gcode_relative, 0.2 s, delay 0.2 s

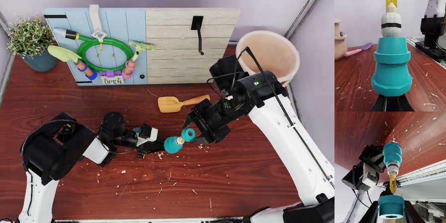R 236 -108 235, -11 52 -85, -77 -58 -26, 35. L 252 -55 82, -18 -98 -6, -98 19 -6, 11. Camera -7 -7 861, 44 -6 -90, -2 -100 5

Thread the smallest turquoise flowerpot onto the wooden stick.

T1 G91 G1 X-0.2 Y1.7 Z-4.2 A0.7 B0.3 C0.4 S0.0
T2 G91 G1 X0.0 Y0.0 Z0.0 A0.0 B0.0 C0.0 S0.0
